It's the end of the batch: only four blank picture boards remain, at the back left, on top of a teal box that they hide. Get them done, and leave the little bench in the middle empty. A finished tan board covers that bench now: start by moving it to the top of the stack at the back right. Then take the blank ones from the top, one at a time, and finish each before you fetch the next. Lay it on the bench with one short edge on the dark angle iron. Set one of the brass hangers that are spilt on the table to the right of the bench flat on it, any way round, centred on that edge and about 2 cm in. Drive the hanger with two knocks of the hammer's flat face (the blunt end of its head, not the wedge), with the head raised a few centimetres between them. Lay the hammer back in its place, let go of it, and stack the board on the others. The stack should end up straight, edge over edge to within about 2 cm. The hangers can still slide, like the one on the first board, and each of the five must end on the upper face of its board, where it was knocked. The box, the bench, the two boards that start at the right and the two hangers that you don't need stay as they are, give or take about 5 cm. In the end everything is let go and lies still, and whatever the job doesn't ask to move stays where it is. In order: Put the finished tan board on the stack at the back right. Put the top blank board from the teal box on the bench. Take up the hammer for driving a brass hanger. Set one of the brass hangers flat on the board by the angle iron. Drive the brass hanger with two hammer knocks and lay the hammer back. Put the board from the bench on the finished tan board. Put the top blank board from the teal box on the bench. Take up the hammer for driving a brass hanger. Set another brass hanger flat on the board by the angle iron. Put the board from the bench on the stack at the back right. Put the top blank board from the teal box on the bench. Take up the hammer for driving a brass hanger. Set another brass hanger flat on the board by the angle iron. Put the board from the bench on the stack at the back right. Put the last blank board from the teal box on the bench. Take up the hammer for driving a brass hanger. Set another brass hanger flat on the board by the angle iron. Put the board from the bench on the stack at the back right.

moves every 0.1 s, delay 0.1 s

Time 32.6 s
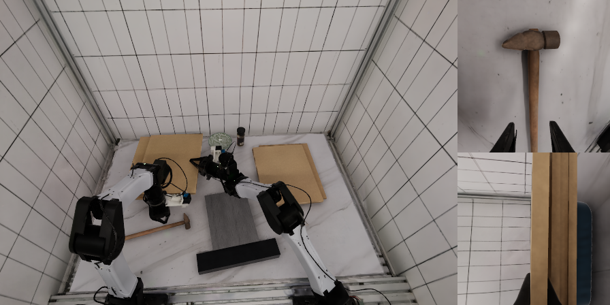C550 R458701408411508546510599502011 L436714348504599484528484405034

R501420497512497517490
R501420497512497517490
R501422497512497517490
R501428498512497517490
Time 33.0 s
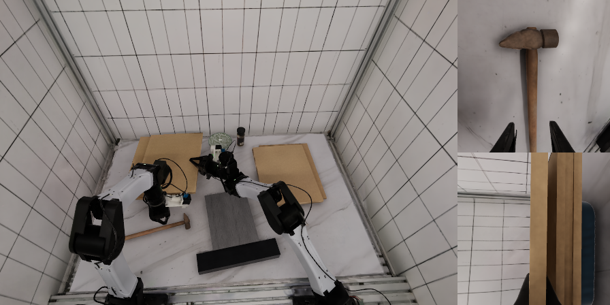C550 R458699408411508545510599502010 L436715348504599484528483406034

R504418495512498519490
R503418495513498519490
R502420495513499519490
R501423496513500519490
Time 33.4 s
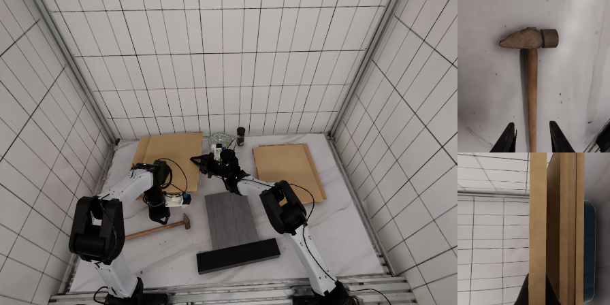C550 R459697407410509543510599502010 L436715348504599483528483406034

R501429497513500519490
R510436491510499518490
R519441485508499516490
R528447478507497515490
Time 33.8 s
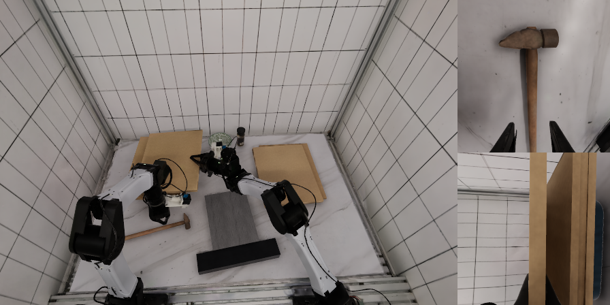C550 R461695405410510542511599501010 L436715348504599483528483406034

R533449476508496514490
R528449477510495515490 L500499503
R524453472509492514490 L500499504
R520459468509490513490 L500499504
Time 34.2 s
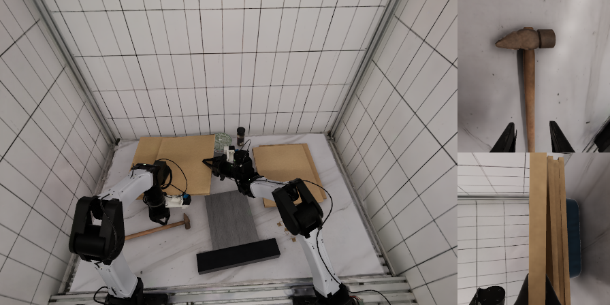C550 R476695402412513545513599496010 L436715347505598483528482406034

R519465462508488512490 L500499503
R507465466509487512490 L499499504
R506469462507485512490 L499499505
R506473457506482511490 L499500506503497501500
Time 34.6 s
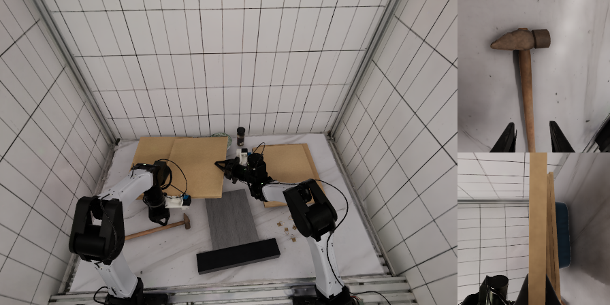C550 R487695399413514548513599496010 L437715346505598481526481405034

R512477450505481510490 L499500506502498501500
R504475455504480510490 L499500507503498501500
R503478453503479509490 L500500507503498501500
R502482449502477509490 L500500506
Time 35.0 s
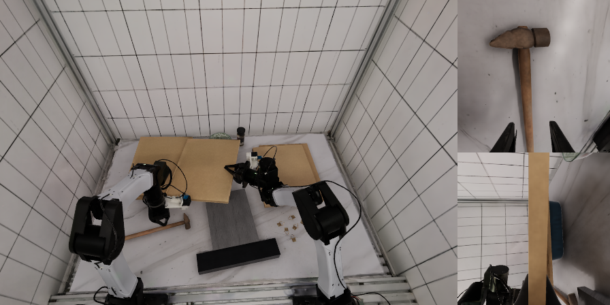C550 R497696394413514548514599496010 L436715346505598481527481406034

R508485443501476508490 L500499504
R500484450501477509490 L500499504
R501486451501478508490 L501499503
R502489448502477507490
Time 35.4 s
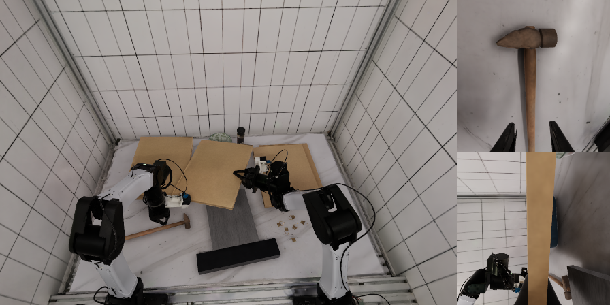C550 R505696387412515545514599495010 L436715347504598483529483406034

R505491445502477506490
R509496444502478505490
R509499444503478504490
R505501447503479504490 L501499498
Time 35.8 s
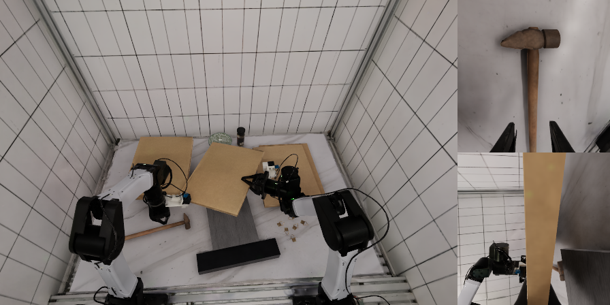C550 R513696379411516542515599494010 L436715348504599484529484406034

R502505451503480503490 L501499498
R499508455503481502490 L500499497
R500505464503484502490 L499500492496502500500
R504498477506490502490 L499500489495502500500
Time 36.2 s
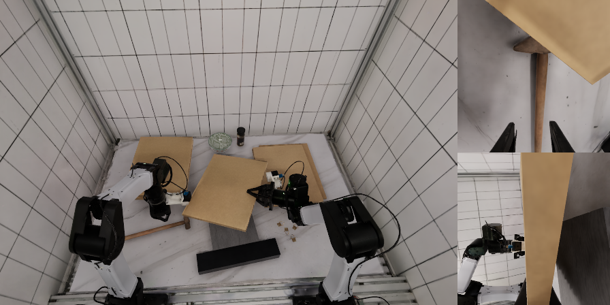C550 R517701365406519528517598492010 L437714351505599488529487405034

R505493486508494502490 L499500489495502500500
R504492492507496502490 L499500490496502500500
R503495492506496502490 L499501492497502500500
R502498491504495502490 L500501494
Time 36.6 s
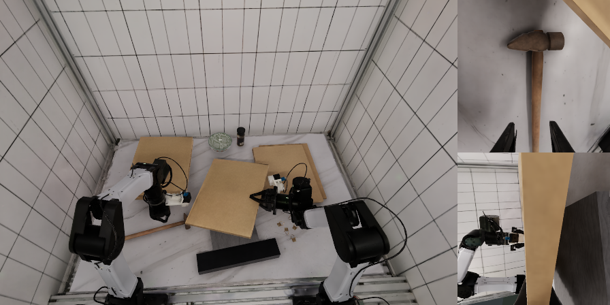C550 R519700363406519528519598496010 L436714349504599486529485405034

R502500490503495502490 L500501496
R503500489503495503490 L500501497
R502499489503495503490 L500501498
R500497490503495504490 L501501498
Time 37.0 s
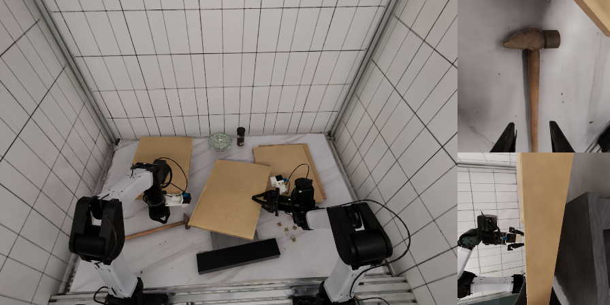C550 R522702362407521529521598497010 L436714349504599484528484405034

R497495492503494504490 L501501498
R495493494503494504490
R495493494503494504490
R495493494503494505490
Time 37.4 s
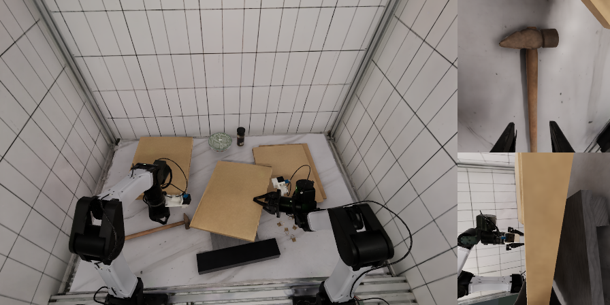C550 R523702361407522530522598497010 L436715348504599484528483405034

R495493495503494505490
R495493496503494505490
R496494497503496504490
R497497499503497503490
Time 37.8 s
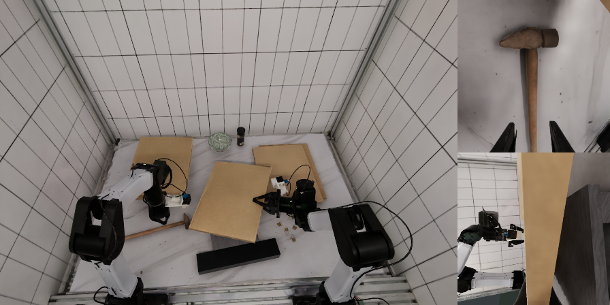C550 R522701360405519526519598498010 L436715348504599484528483405034

R498500501502499502490
R499502502
R500502502
R500501502
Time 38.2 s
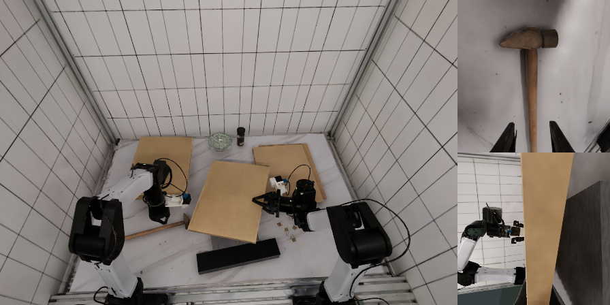C550 R521700360404516524516599500010 L436714348504599484528483405034

hold
R501502501
R501502501
R501502501
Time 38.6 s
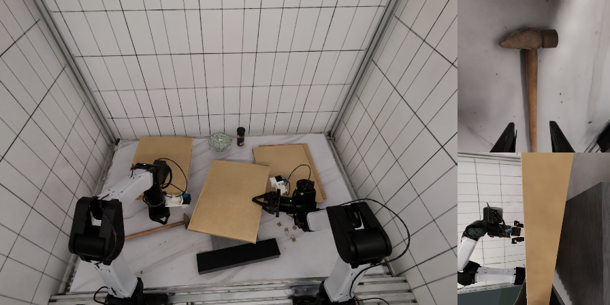C550 R521700360404516524516599501010 L436714348504599484528483405034

R500502502
R501501502
hold
R501500501500500499490
R500499500499498498490
R499498499498496497490
R499495499497494497490
R498488499498492498490
R498484498499490499490
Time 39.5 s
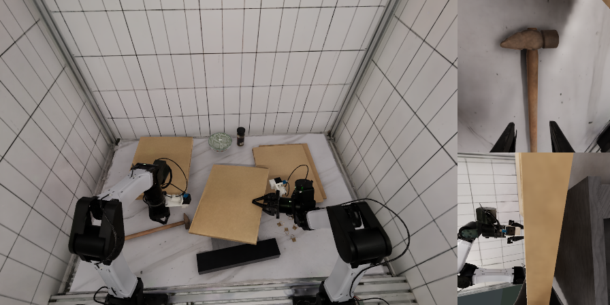C550 R521703360405521522521598495010 L436714348504599484528484405034

R498481495499488500490
R498480491499487501490
R497479488498486502490
R497479486498486503490
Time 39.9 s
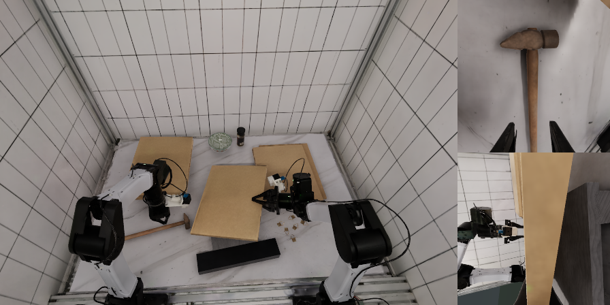C550 R521702362405526517525597496010 L436714348504599484528484405034

R496478485497486503490
R496478485496485504490
R496479484495485505490
R496480483494485506490
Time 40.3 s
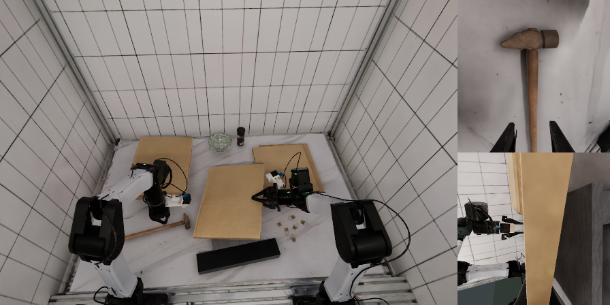C550 R521700363405530511530595499010 L436714348504599484528484405034

R496484481492485507490
R496487479489486508490
R495486478488486508490
R495484478488487509490
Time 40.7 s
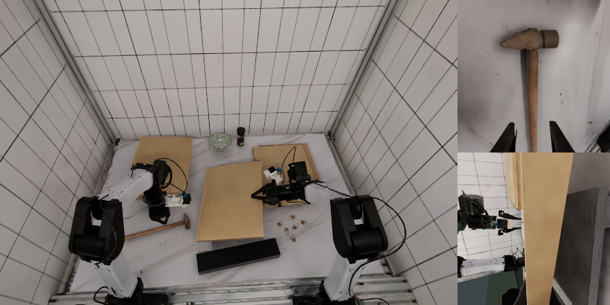C550 R521700363406535503535594502010 L436714348504599484528484405034

R495481479488487510490
R494480478488487511490
R494481477486487511490
R494482476485488510490
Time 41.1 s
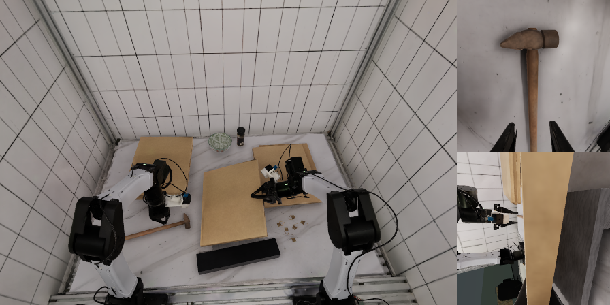C550 R521700364407537496537593507010 L436714348504599484528484405034

R494483475484489510490
R495483475484491510490
R496484476485492509490
R496484478486494509490
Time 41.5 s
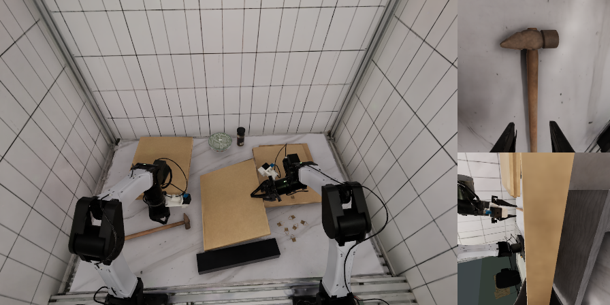C550 R520700365408537487536593510010 L436714348504599484528484405034

R496485479487495508490
R497485479487496508490
R497486479486497507490
R497487479485498507490
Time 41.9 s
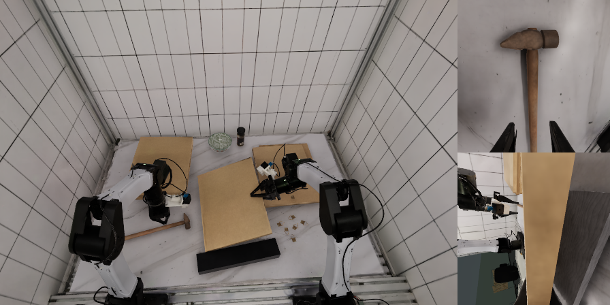C550 R520700365408536485534593514010 L436714348504599484528484405034

R498488479485499506490
R498488479484499506490
R498488479484499505490
R498489479482500505490
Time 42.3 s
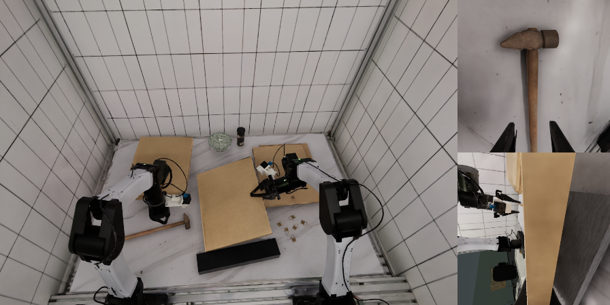C550 R520699365407534484531593517010 L436714348504599484528484405034

R499490480481500504490
R499491480480501503490
R499492480480501502490
R499491480481501502490
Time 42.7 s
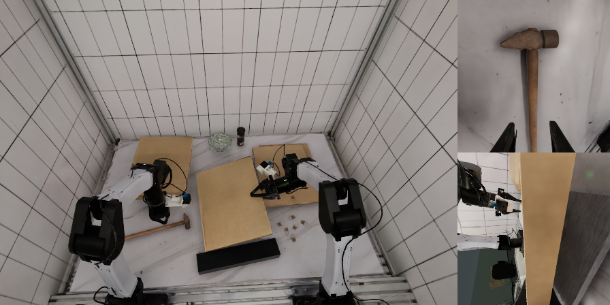C550 R520699364407533484530594518010 L436714348504599484528484405034

R498491481481501502490
R498491481482501502490
R498492482482501502490
R498492484485501502490
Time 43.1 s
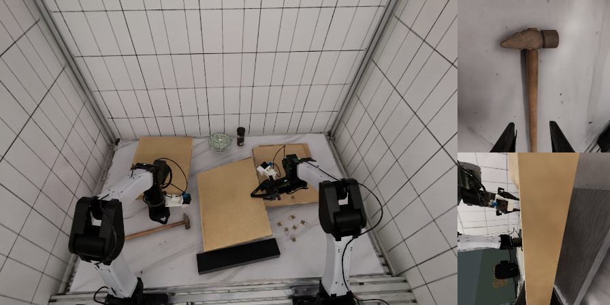C550 R520699363407533483530594514010 L436714348504599484528484405034

R498493487487501502490
R498494495495500502490
R501494505503501503490
R503495510507502503490
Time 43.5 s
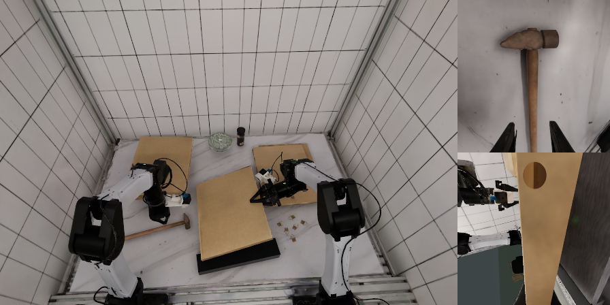C550 R519698357408530476532595496010 L436714348504599484528484405034

R502496510507501503490
R501496508507501503490
R501496507506501502490
R500495506505501502490
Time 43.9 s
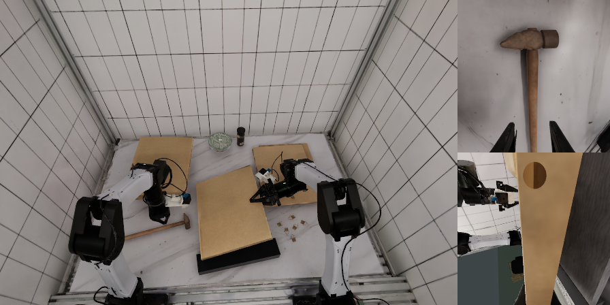C550 R519698358407530477531595499010 L436714348504599484528484405034

R500495504503500502490
R499495502
R499495501
R499495500
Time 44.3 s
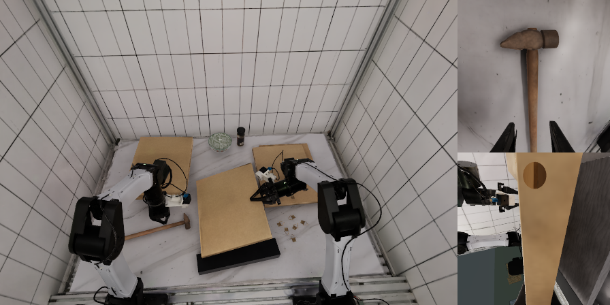C550 R519698359407530479530595502010 L436714348504599484528484405034

R499496500
R499497499
R499498500
hold
